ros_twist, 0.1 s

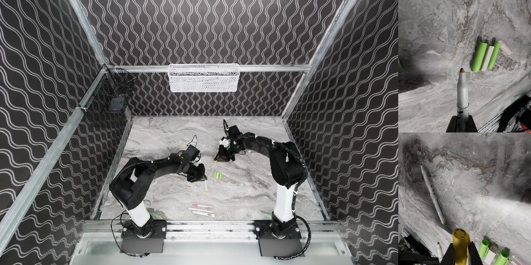R 344 -47 69, -3 61 -79, -6 -79 -61, 13. L 234 26 60, -3 -59 -81, 10 -80 59, 9. Camera -135 48 899, 63 1 -77, 0 -100 -1

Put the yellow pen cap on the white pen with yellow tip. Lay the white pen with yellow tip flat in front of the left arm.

right_twist: {linear: {x: -0.070, y: 0.027, z: -0.013}, angular: {x: 0.00, y: 0.03, z: 0.00}}
right_gripper: {position: 0.000}
left_twist: {linear: {x: 0.007, y: -0.001, z: 0.000}, angular: {x: -0.01, y: 0.00, z: 0.04}}
left_gripper: {position: 0.000}
